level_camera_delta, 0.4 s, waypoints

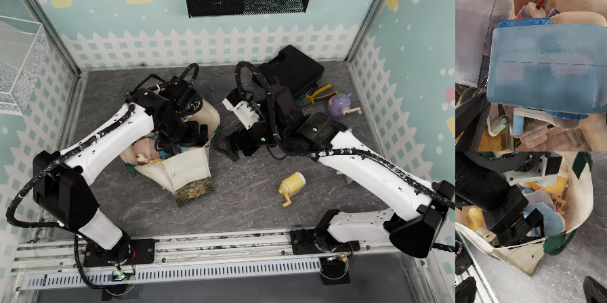R 8 610 383, -70 64 32, 59 28 76, 94. L -108 718 426, 24 96 16, 97 -22 -10, 94. Camera 873, 0 87 49, 100 0 0

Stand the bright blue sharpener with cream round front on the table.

R500500500500500500501 L505510508504498500459
